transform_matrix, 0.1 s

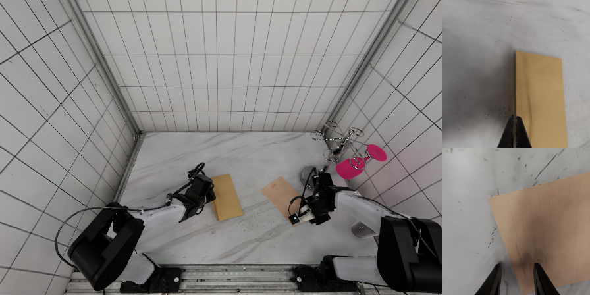R 225 -310 20, 10 4 -99, 92 37 10, 33. L 315 120 54, 60 -22 -77, 23 -88 42, 1. Camera -51 59 800, 65 0 -76, -1 -100 0
right matrix: -0.370 0.924 0.099 0.225 0.929 0.369 0.035 -0.310 -0.004 0.105 -0.994 0.020; gripper: 0.033
left matrix: 0.767 0.225 0.601 0.315 0.428 -0.877 -0.217 0.120 0.478 0.424 -0.769 0.054; gripper: 0.001

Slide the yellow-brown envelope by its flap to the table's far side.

right matrix: -0.378 0.922 0.079 0.218 0.926 0.377 0.036 -0.310 0.004 0.087 -0.996 0.011
left matrix: 0.809 0.217 0.546 0.311 0.359 -0.918 -0.167 0.134 0.465 0.331 -0.821 0.037; gripper: 0.000
